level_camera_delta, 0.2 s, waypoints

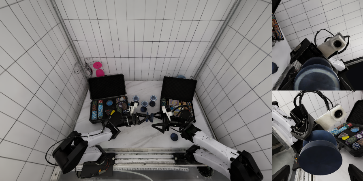R 114 648 297, -99 5 11, 12 39 91, 92. L 68 634 311, 98 -10 15, -5 -95 -32, 61. Camera 892, 0 77 64, 100 0 0

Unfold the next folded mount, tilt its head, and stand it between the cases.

R491485509506506503501 L499500500500500501459
